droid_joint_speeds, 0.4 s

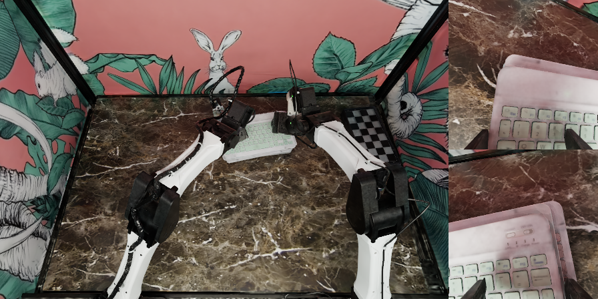R joints 14 129 104 -30 -5 18, 555 -154 89, 54 22 -82, 2 -97 -24, 67. L joints -31 137 120 -42 -19 -49, 518 32 93, 58 1 -82, 30 -93 21, 66. Camera 38 31 865, 48 2 -88, 0 -100 -2

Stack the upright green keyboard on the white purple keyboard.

[-0.01, 0.10, 0.07, 0.02, 0.02, -0.01, 0.27, 0.02, 0.08, 0.03, 0.01, -0.03, 0.01, 0.27]
